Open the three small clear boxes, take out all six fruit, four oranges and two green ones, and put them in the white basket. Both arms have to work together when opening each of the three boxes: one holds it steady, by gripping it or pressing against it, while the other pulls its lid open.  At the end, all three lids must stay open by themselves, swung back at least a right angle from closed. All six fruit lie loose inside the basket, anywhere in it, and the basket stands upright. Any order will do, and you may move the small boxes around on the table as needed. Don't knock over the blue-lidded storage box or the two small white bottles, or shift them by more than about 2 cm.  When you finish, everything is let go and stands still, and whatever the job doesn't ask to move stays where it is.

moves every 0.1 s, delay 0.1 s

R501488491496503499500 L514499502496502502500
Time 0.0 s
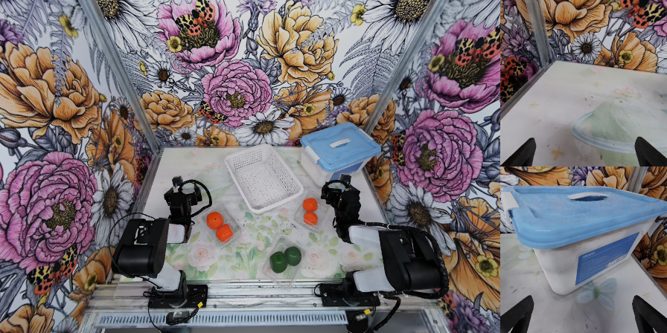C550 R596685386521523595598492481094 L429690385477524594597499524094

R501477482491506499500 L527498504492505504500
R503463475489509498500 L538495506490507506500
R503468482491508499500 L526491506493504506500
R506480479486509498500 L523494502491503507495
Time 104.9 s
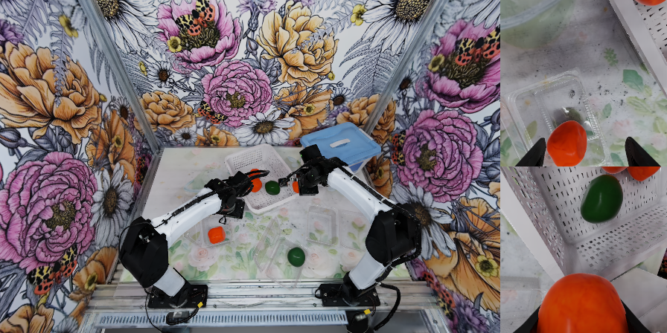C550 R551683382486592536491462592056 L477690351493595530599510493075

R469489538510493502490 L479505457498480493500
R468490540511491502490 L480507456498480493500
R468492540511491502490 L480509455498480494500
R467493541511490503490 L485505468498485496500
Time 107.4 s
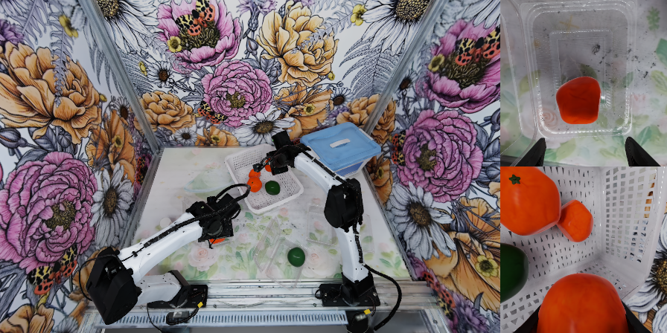C550 R524687414472583548472446579056 L470693333495596527598500519075

hold
hold
hold
hold
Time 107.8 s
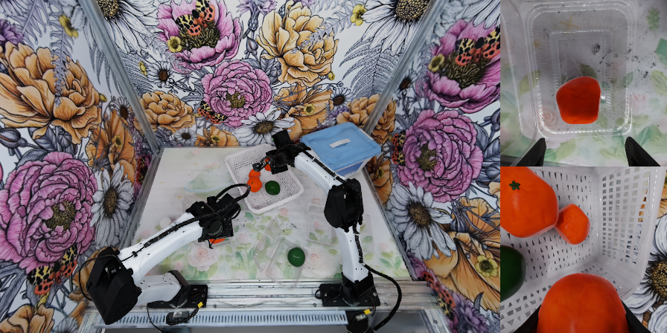C550 R524687414471583547471445578056 L470693333495596527598500519075

hold
R501516500 L502501501499498505500
R501530500 L503503502498497510500
R501544500 L505503504497496514500
R500529502 L503499507500495511500
R498526506503501502490 L501497508501494513500
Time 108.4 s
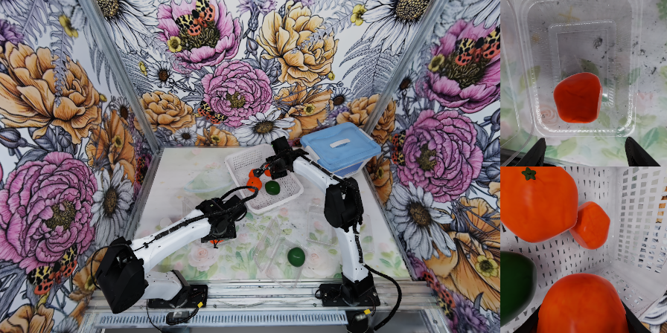C550 R525699412472585544470448580056 L472696333486597522598510519075

R498530507503501502490 L500498507501493517500
R499531504 L501499507500494516500
R500531503 L495510509501495512500
R500528503 L486519509502496507500
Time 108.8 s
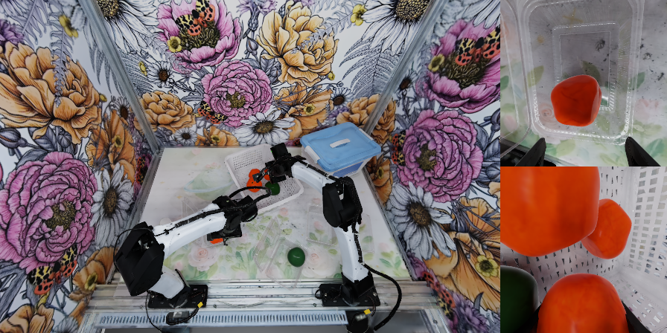C550 R524705414471583547470445578056 L474697334474595519595522522075

R501525500500501501526 L483530511502497505500
R502526498498501500526 L482540513502498504500
R504524495496502499521 L489528514503500503500
R509528489493502496500 L494522515503501502500
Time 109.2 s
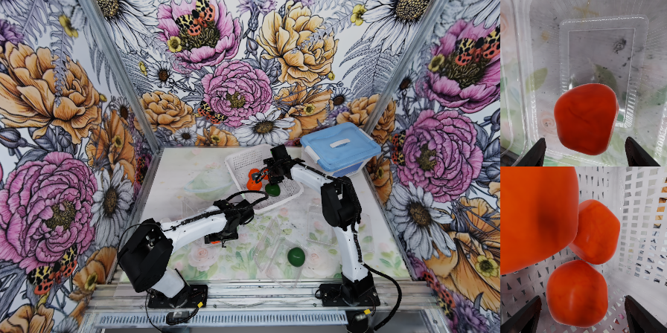C550 R522705417467579552472439574080 L468707334470594517593525526075

R509527488492502496500 L497518516504502501500
R509521488492502496500 L495517513503501502500
R509515488492502496500 L493516510502501503500
R509500488492502496500 L495511509502501503500
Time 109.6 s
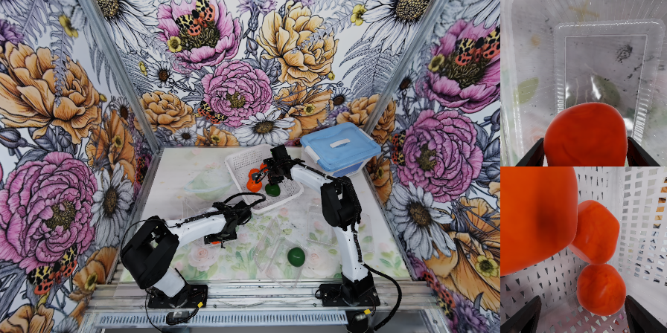C550 R522705417467579552472439574080 L468711337472594519594523526075

R509485488492502496500 L495509507501501503500
R508477490494502497500 L495507506501501503500
R506465494496502498500 L495506505500501504460
R506456495498502499500 L494506504500501504460
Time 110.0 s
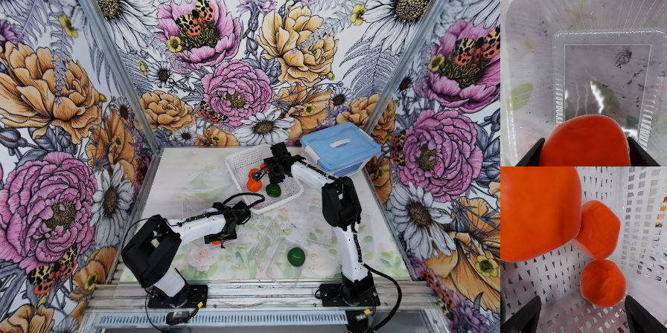C550 R523702415470583547471445578080 L468713338472594521594522526062

R505447496 L494506504500501504470
R509456481498505501500 L494505504500501504470
R513466466496509503500 L494505504500500504470
R516474453494512505500 L494504503500500504490
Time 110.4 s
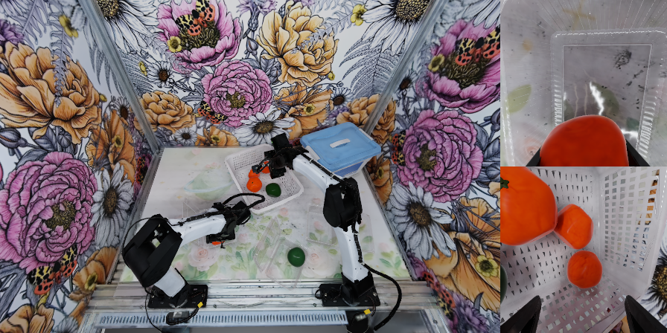C550 R524691412470583546473446580080 L468713338472594521594522525062

R515474451495515507500 L494504503500500504490
R514475454497516508500 L494504503500500504490
R515477458498517508500 L494503503500500503490
R516480460499518508500 L496501502
